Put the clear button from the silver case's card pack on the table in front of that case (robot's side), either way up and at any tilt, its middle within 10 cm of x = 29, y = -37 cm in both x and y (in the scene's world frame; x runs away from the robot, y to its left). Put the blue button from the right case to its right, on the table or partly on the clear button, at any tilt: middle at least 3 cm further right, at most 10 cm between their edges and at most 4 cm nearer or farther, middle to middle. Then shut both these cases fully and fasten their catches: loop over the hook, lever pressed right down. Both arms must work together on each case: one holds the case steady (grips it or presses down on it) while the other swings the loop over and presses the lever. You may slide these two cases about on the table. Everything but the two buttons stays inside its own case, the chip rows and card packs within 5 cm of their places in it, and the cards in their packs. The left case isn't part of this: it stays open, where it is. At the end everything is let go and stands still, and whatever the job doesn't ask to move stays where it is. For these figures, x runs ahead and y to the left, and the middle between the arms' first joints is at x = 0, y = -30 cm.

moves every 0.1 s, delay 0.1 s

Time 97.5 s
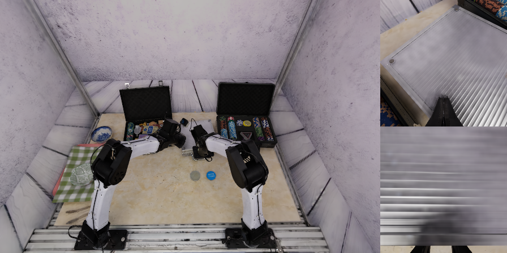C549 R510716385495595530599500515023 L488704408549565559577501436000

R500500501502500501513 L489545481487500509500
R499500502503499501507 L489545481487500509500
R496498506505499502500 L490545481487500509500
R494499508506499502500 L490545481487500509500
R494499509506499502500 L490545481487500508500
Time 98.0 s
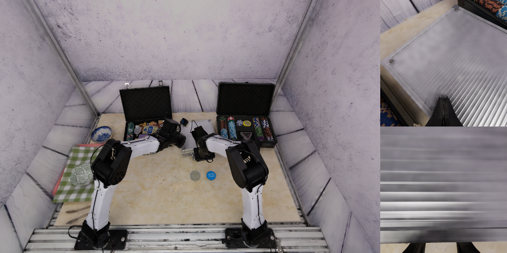C549 R512718382497596527599499514035 L488704408549565559577501436000

R494501509505499502500 L490545481487500508500
R494503509505499502500 L490545481487500509500
R494503509505499502500 L489545481487500509500
R494503509505499502500 L489545481487500509500
R494503509505499502500 L490545481487500508500
R494503509505499502500 L490545481487500508500
R494503509505499502500 L489545481487500509500
R494503509505499502500 L489545481487500509500
R494502509505499502500 L490545481487500509500
R494503509505499502500 L490545481487500509500
R494502509505499502495 L489545481487500508500
R494503509505499502495 L490545481487500508500
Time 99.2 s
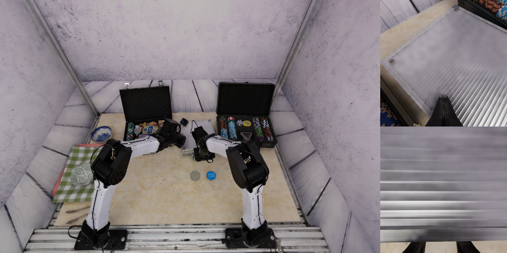C549 R512718382496596527599500514033 L488704408549565559577501436000

R495503509505499501495 L490545481487500509500
R496503509505499501495 L489546481487500509500
R496503508504499501495 L489545481487500509500
R495503508504499501495 L490545481487500509500
R495503507504499501495 L490545481487500509500
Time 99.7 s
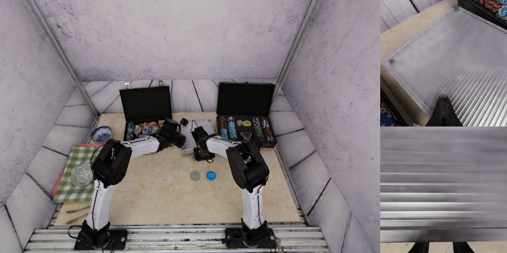C549 R512717383496596529599500514025 L488704408549565559577501436000

R496503507503499501495 L490545481487500508500
R497503507503499501495 L490545481487500508500
R497503507503499500495 L490545481487500509500
R498503507503500500495 L489545481487500509500
R498503507503500500495 L489545481487500509500
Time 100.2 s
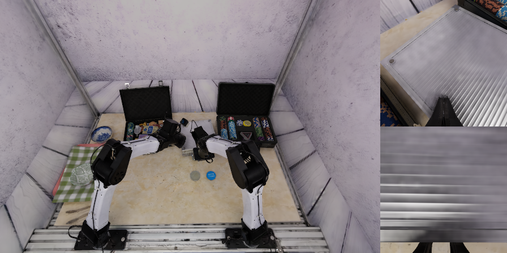C549 R511717383495596529599500515019 L488704408549565559577501436000

R498503506503500500495 L490545481487500508500
R498503506503500500495 L490545481487500508500
R499499504502500500509 L489545481487500509500
R499496502501500501500 L489545481487500509500
R499492500498500500500 L489545481487500509500
